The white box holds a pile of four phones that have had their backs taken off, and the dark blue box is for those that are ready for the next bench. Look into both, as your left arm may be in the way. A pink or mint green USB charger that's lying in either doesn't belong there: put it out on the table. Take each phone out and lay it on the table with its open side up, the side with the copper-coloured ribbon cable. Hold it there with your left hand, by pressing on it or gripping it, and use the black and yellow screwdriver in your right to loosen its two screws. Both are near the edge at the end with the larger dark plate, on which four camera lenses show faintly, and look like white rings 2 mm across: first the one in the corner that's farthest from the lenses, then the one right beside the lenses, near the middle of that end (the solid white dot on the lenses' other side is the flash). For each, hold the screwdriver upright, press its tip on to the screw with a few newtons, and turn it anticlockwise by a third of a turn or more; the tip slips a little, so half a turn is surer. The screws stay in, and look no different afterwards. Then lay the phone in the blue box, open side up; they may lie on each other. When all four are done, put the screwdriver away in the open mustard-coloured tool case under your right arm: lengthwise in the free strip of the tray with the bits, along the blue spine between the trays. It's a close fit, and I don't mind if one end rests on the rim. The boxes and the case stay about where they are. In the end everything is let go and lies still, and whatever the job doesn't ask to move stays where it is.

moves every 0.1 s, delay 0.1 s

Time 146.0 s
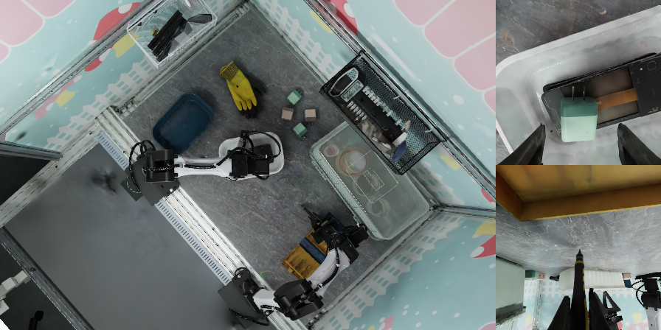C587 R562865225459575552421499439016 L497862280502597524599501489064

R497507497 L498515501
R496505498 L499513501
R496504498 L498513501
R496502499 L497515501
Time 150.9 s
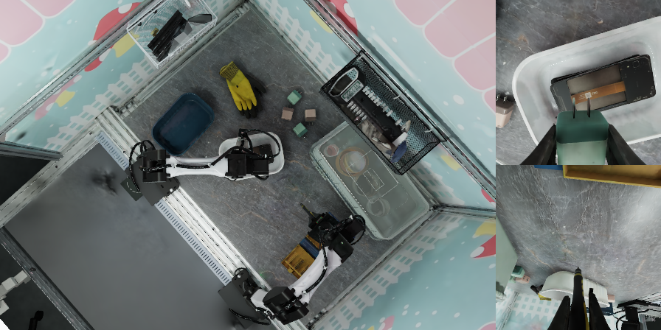C587 R560853227476590536437514423016 L495850279503597524600499491042

R504497494490491482500 L467497480
R507499494491493484500 L467500481
R507501494491494484500 L467502480
R506501495491493483500 L461503474
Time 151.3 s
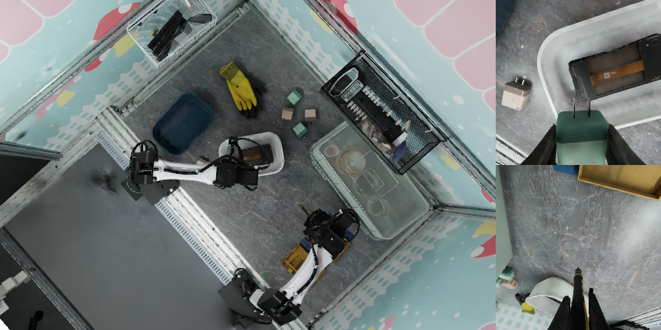C587 R559850227489595527448518417016 L486849272502597524599500490042

R504501497493494487500 L470501482
R506501497494494486500 L470500483
R508503497493493485500 L467502481500497500500
R506504498492492483500 L459504475
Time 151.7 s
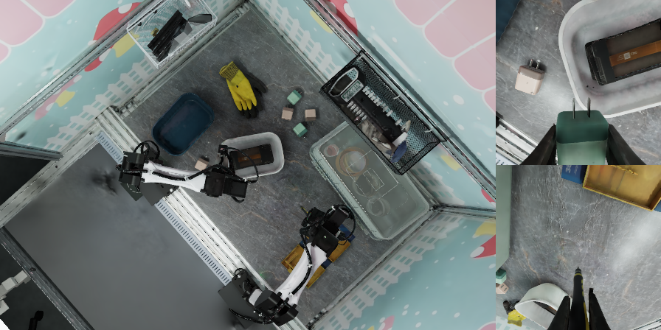C587 R558849227498598522455519412016 L477849265503597524599500489042

R506505498493494486500 L469502483
R507507496492493484500 L469504485500496501500
R508508496491492480500 L467508482500496502500
R507507496492493483500 L470508485500497502500
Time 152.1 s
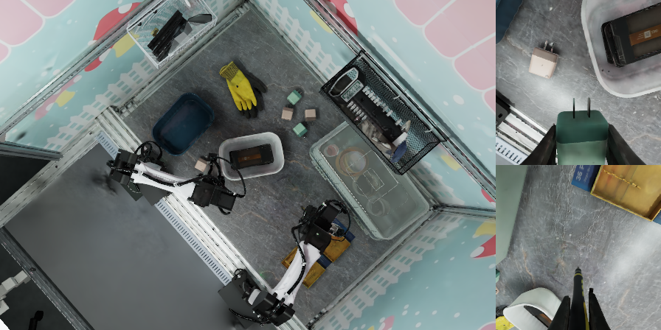C587 R557849228509598518465519408016 L469849258504597524599499488042

R508507498492492480500 L474512489500496502500
R511507499491491478500 L478518492500496501500
R510510499489489474500 L481532493500497502500
R509510501489488473500 L488540493
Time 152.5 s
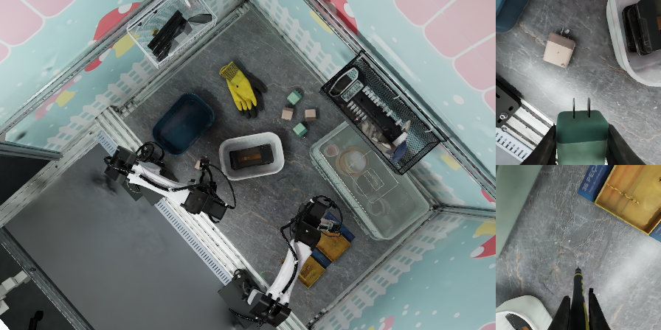C587 R555850229522597513477518404016 L461853254502597526599501489042

R511510500490489472500 L496543495498497499500
R514508500491490473500 L500542495497498498500
R516505500493493476500 L502536494497499498500
R516503501494493477500 L503531494497499498500
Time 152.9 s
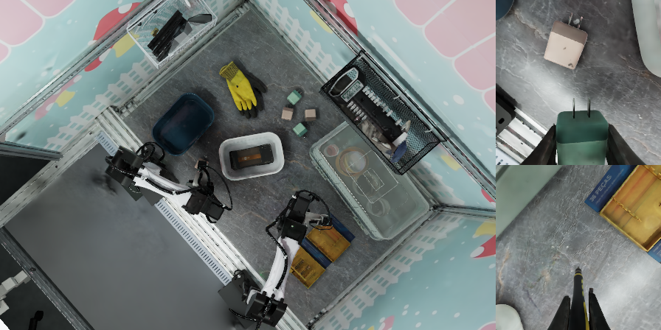C587 R553854229540591509494512401016 L459865254500596527599503490042

R515503501494494478500 L503526494497499498500
R513503500494494480500 L501524495
R512502500495496482500 L499520496
R512501500495496483500 L498517497
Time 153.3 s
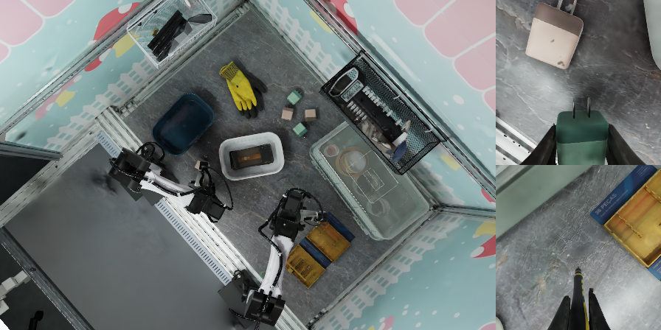C587 R553856230552585509504508400016 L460872253502597526600500490042

R511501500495496484500 L496515497
R510502500495496484500 L495515498
R510502499495496484500 L495515498
R510502498496498486500 L494513498
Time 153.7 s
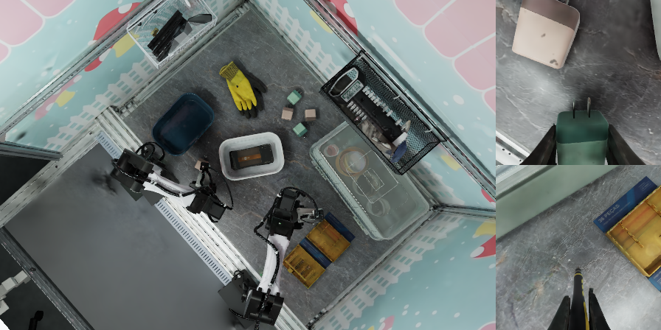C587 R554857231559580510510505401016 L461875253503597525600499491042

R510501498496498486500 L494510499
R510501499496498485500 L494508499
R510501498496498487500 L493507499
R509500498497499490500 L493507499
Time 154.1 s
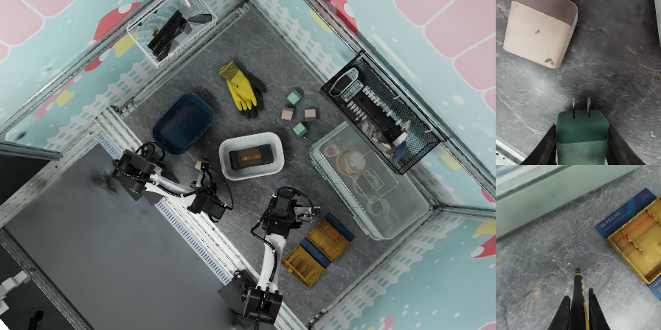C587 R553858231565575511515501401016 L461876252504597525600498491042

R510499497498501492500 L492507500
R510499496498501492500 L493505499
R509500496498502493500 L496503499
R509500496498502493500 L497502498
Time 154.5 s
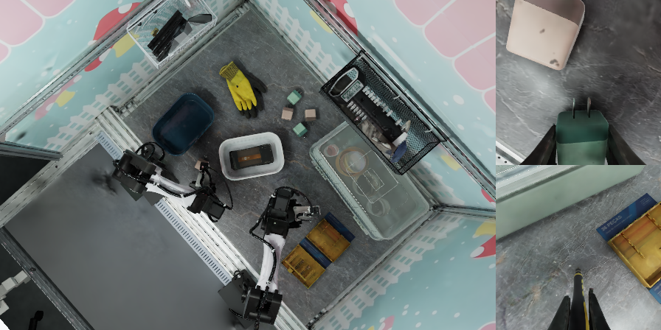C587 R554858232567574511516501401016 L460877253503597525600500491042

R507499496498502494500 L497502498
R505501497498501496500 L497502499
R503502498 L498501499
R501502499
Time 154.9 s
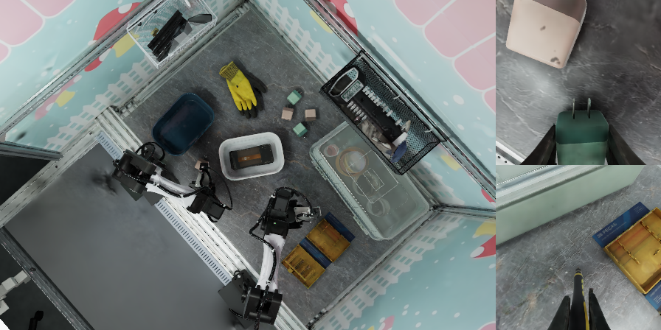C587 R556857231571570510515499401016 L460878253503597525600500491042

R500502500
R500503500
R500503500
R500503500
R500503500
R500503500
R499502500
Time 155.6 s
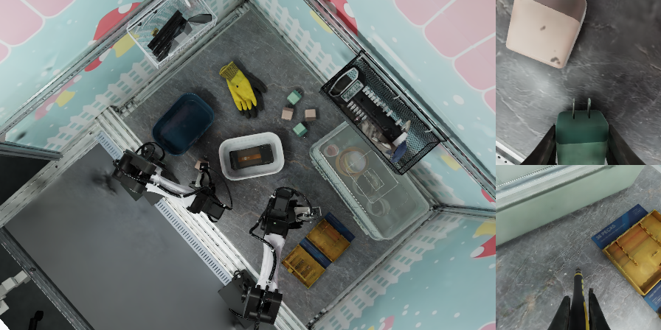C587 R556857231571569509515498401016 L460878253503597525600500491042

hold
hold
hold
L499500500500500501516
L499500501500500501516
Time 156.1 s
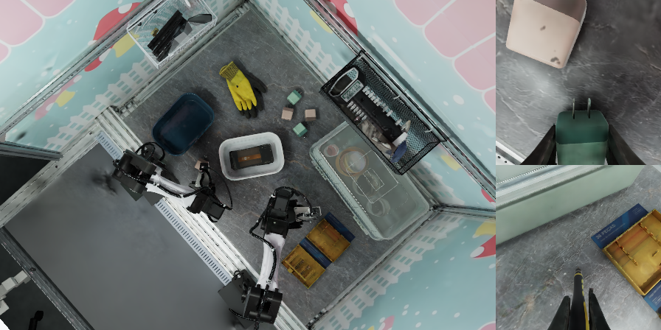C587 R556857231571570509515498401016 L459878252502597524600500491045

L500499502501500500510
L502498503
L502498503
L503498503
R500505501 L503489502
R500510501 L503481502
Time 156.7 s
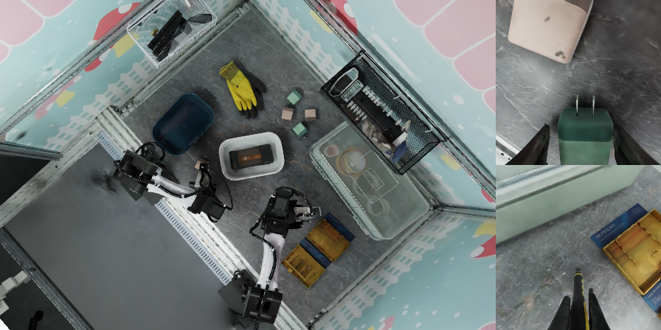C587 R556858231571570509515497401016 L458878252500597523600502491057

R500514501 L504466501
R500517500 L507455500500500496500
R500513500 L505462501501500497500
R499511501 L505463507
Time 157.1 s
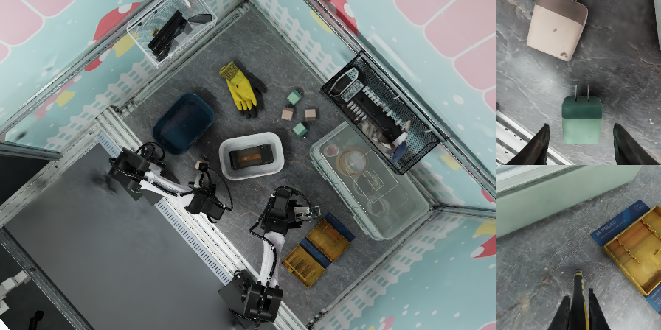C587 R556861230571570508515496401016 L459870251501597523600501491057

R499510502 L507463511503501501500
R497511501 L514464513502510499505
R495511501 L518468515503518497505
R494511500 L520476519504525497508
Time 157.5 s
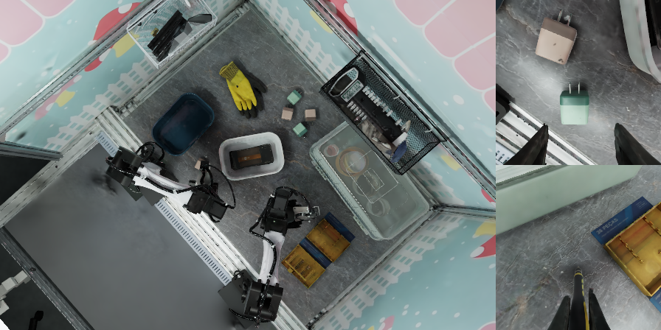C587 R556863230571570508515496401016 L462860253502597523599501488060

R492512500 L526480520504529496505
R492513499 L533482521504531495508
R491513499 L539482520503533494505
R492513499 L543483519503534492508
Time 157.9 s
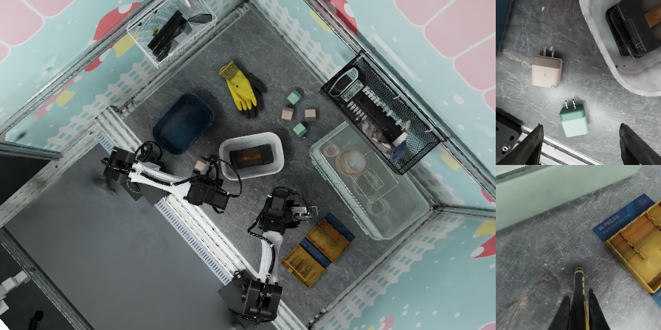C587 R554864231572569509515497401016 L466857260506597525594503465069

R491513498 L546484519503534491505
R492513498 L547486518503534490507
R493512498 L548487518503534490505
R495510498 L549489516502535489508
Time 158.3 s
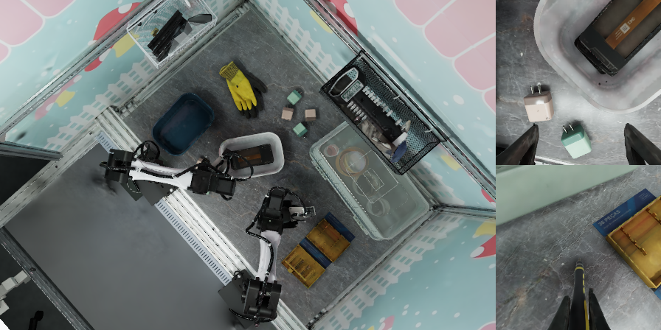C587 R553866230572569509515497401016 L475855267513596524580504440078

R496508499 L551491515501535489506
R497507499 L552494514501535490508
R497507499 L552497514501535490505
R497507499 L552497513501534489507
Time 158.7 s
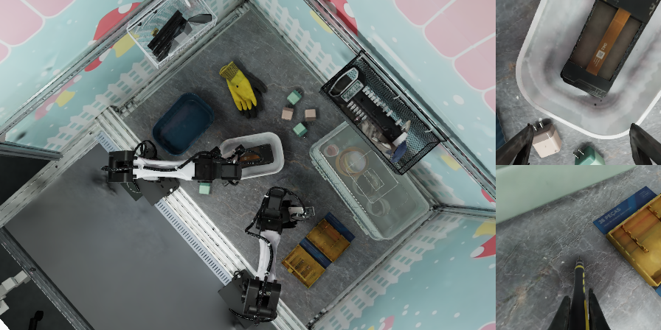C587 R552866230572569509515497401016 L483856273521596519560503420087

R497507499 L550494512501531488505
R499505499 L547491509501527488500
R500503499 L543490507501524487500
L539489506501520488500
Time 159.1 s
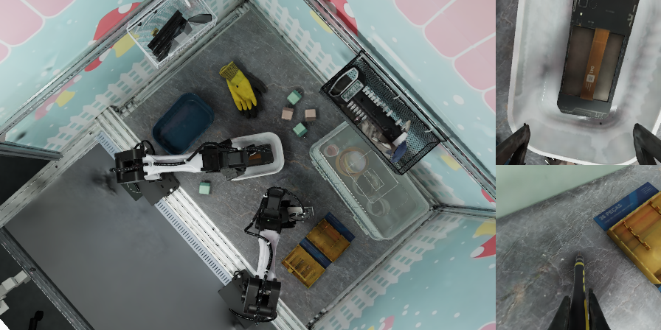C587 R551868230571569509515497401016 L490859277526596512537502407093

L535490506501517488500
L532489504501513489500
L529490503500509489500
L527492502500506489500
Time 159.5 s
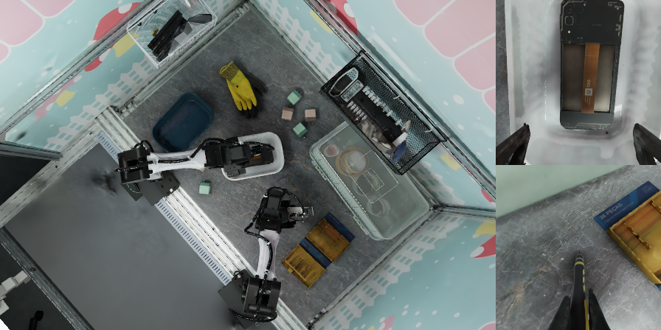C587 R551868230571570509515497401016 L493860279529595509524502403093

L526494503500504490500
L525496503500503490500
L522496502500502491500
L520495502500502491500
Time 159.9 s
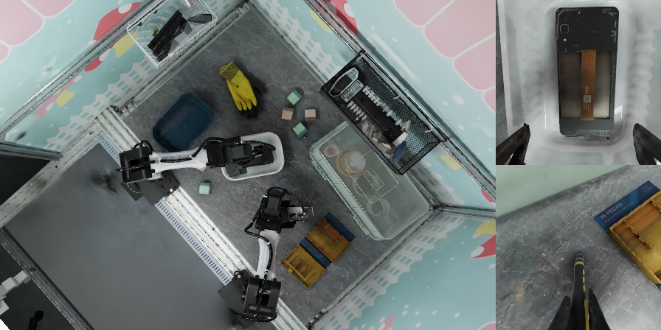C587 R551868230571570509515497401016 L495861279531595508521502402093

L518494501500502492500
L517494501500502492500
L516495501500501493500
L516495501499501493500
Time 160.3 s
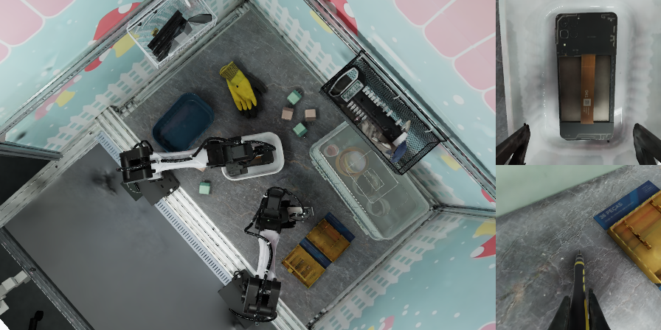C587 R551868230571570509515497401016 L497861279532594508520502402093

L514496501499501494500
L511496501500501495500
L508496500500500496500
L504497500
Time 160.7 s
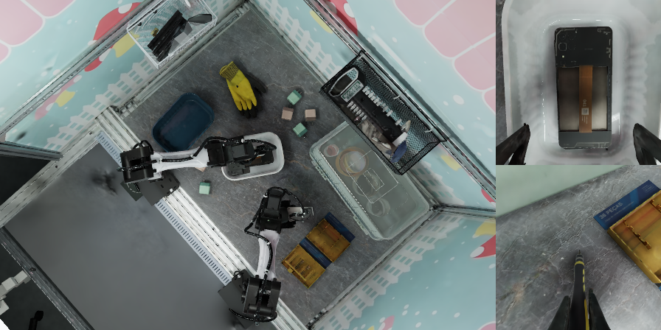C587 R551868230571570509515497401016 L499860280536593507520500402093

L502498500
hold
hold
hold
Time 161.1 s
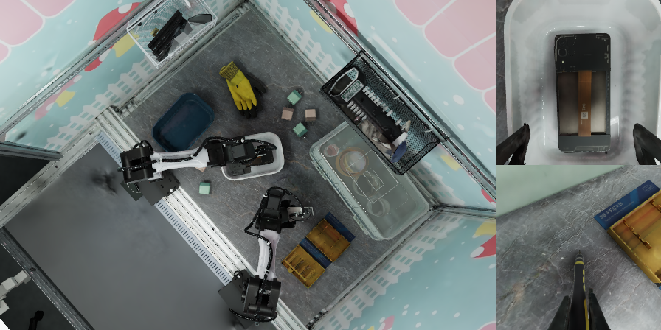C587 R551868230571570509515497401016 L500860280538592507520500402093

R500490500500500500490 L499503499501499498500
R500481500 L499506499501499495500
R499470502501501503485 L499512498502498490500
R500461503502503506485 L500512499503497485500
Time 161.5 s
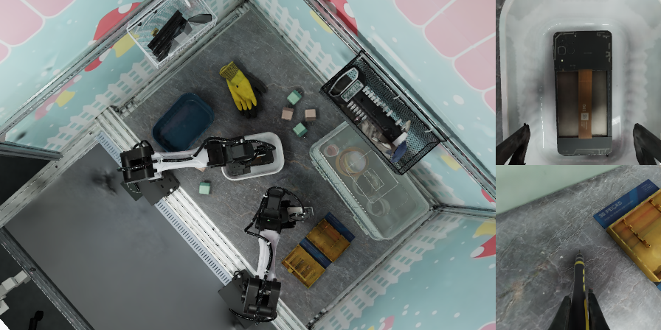C587 R551868230570571508516496401015 L499863280539592507520500402093

R500461506503507512485 L505512499504497483500
R500468503502510518490 L511512499504497482500
R498478499500511523490 L514510501503497485500
R495486496498511525490 L514508503503497489500
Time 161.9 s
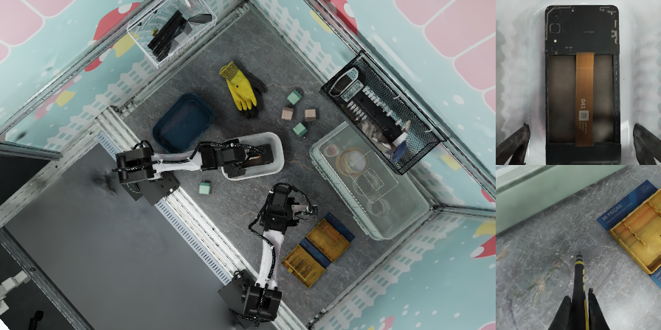C587 R551856233560579508511502401015 L496871278547588509521499402093

R491494495496511527490 L514501503503498492500
R489495495496511528490 L510500503502498495500
R489493496496511528490 L505500501502499497500
R490492496497510525490
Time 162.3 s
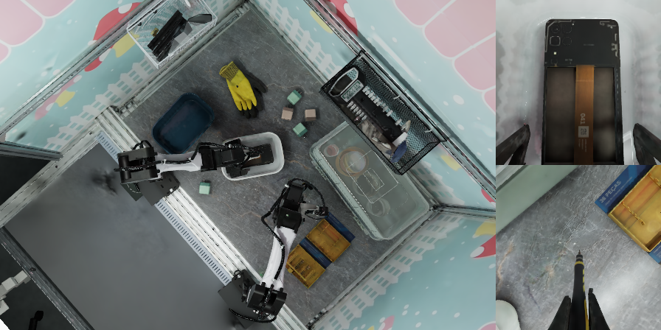C587 R550852235539592503499504400015 L500872279553584510522498402093

R490495496497508520490 L500502500
R489496495496507519490 L499503500
R491496496497506518490 L499502501
R494494498497506517490 L499502501
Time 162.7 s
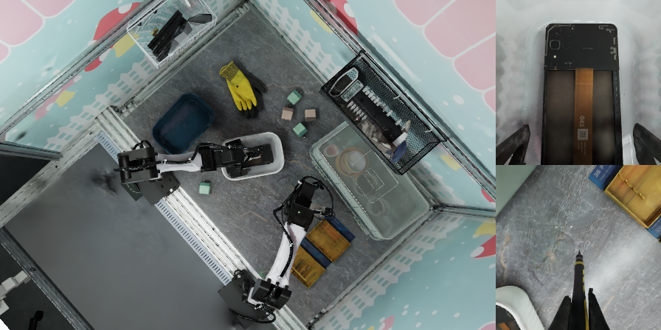C587 R548849235519598500490502401015 L500872279554583511522499402093

R495494497498506515490
R494495497497506513490
R494498497497504510490
R496500497497502506490
